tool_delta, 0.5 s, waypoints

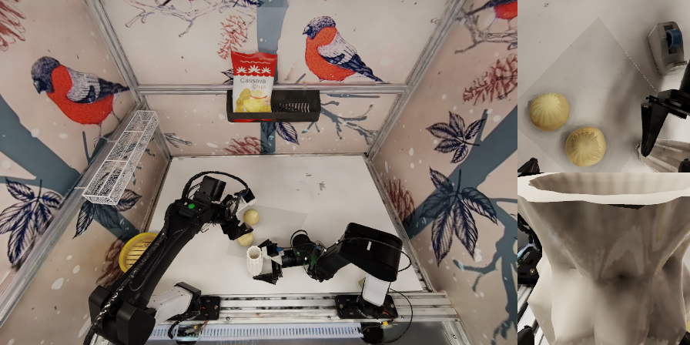R -10 794 237, -98 19 -7, -7 2 100, 89. L -50 663 345, 62 74 24, 43 -7 -90, 90. Camera 887, 0 77 64, 100 0 0

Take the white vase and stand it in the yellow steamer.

R504505504499503498451 L500500500500500500501
